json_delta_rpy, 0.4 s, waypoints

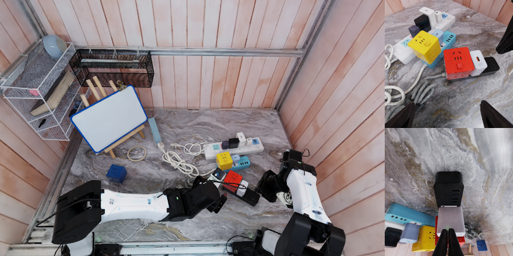R 201 -320 101, 20 31 -93, -83 55 1, 0. L 199 -149 132, 59 -56 -59, -69 -72 -1, 80. Camera -115 -43 872, 64 -2 -77, -2 -100 1

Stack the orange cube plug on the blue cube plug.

{"right": {"position": {"x": 0.0, "y": 0.0, "z": -0.2}}, "left": {"position": {"x": 37.4, "y": -74.6, "z": -12.4}, "rotation": {"roll": -9.2, "pitch": -5.8, "yaw": 9.1}, "grip": 0.93}}
